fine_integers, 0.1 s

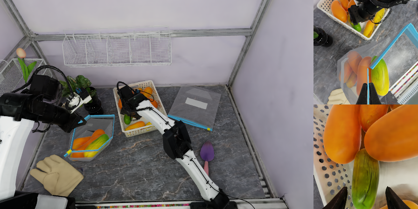R 483 76 74, 45 23 -86, -15 -93 -33, 62. L 260 214 317, 34 -35 -87, -66 -75 5, 2. Camera -121 -60 875, 63 -1 -77, -3 -100 -1
48321,7577,7367,-27610,3260,-6269,6177,25964,21362,31727,26684,-9836,6723,151

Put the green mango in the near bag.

48899,7839,4713,-27779,3269,-6061,6154,25968,21362,31728,26689,-9842,6744,0
